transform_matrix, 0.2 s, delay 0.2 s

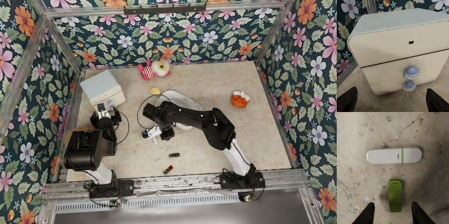R 250 42 32, -1 -2 -100, 97 25 -1, 47. L 371 351 101, 93 29 -23, 28 -96 -8, 92. Camera -151 41 994, 49 -2 -87, -6 -100 -1
right matrix: -0.251 0.968 -0.005 0.250 0.968 0.251 -0.018 0.042 -0.016 -0.010 -1.000 0.032; gripper: 0.047
left matrix: 0.242 0.279 0.929 0.371 -0.013 -0.957 0.291 0.351 0.970 -0.082 -0.228 0.101; gripper: 0.092

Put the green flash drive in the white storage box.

right matrix: -0.246 0.969 -0.010 0.253 0.969 0.246 -0.010 0.042 -0.007 -0.012 -1.000 0.016; gripper: 0.048
